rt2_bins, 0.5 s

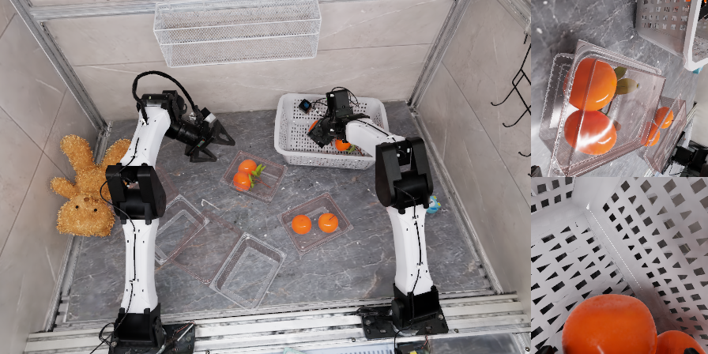R 604 -197 67, 67 15 -73, 61 -68 42, 76. L 478 125 137, -7 -76 -64, -6 -64 76, 92. Camera -126 24 889, 55 -2 -83, -7 -100 -2

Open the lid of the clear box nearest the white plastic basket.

0 125 131 165 129 131 130 31 128 128 128 128 128 128 1
